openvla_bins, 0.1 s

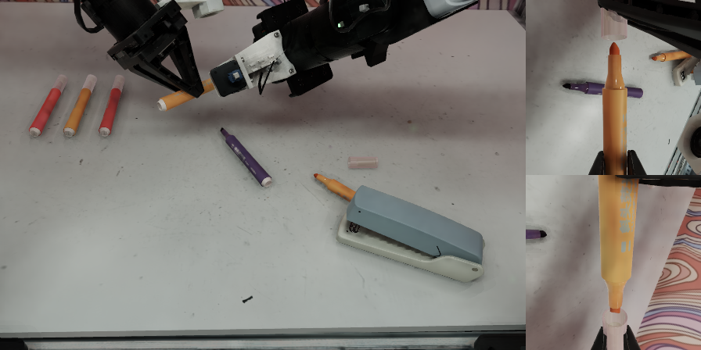R -5 -146 584, -53 2 85, -40 -89 -23, 14. L -88 -105 535, 58 68 44, 56 5 -82, 14. Camera 411, 3 -70 -71

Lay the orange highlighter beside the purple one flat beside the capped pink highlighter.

125 130 126 128 128 129 0 128 128 128 128 128 128 0
